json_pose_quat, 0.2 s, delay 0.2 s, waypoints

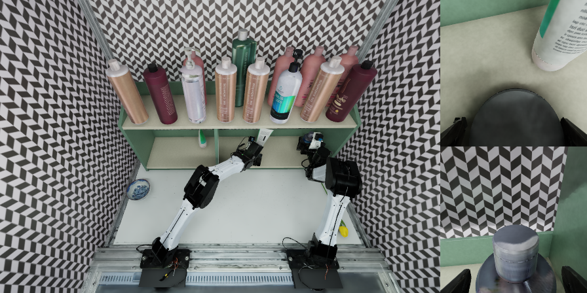R 567 -422 125, 100 -9 -2, -9 -100 0, 86. L 496 -84 68, 70 -17 -69, -25 -97 -1, 94. Camera -110 65 899, 63 1 -78, 0 -100 -1
{"right": {"position": [0.567, -0.422, 0.125], "rotation": [0.029, 0.714, -0.031, 0.699], "gripper": 0.086}, "left": {"position": [0.496, -0.084, 0.068], "rotation": [0.043, 0.913, -0.117, 0.389], "gripper": 0.094}}

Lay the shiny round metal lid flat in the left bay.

{"right": {"position": [0.567, -0.421, 0.112], "rotation": [0.032, 0.729, -0.035, 0.683], "gripper": 0.085}, "left": {"position": [0.494, -0.086, 0.063], "rotation": [0.052, 0.915, -0.124, 0.379]}}
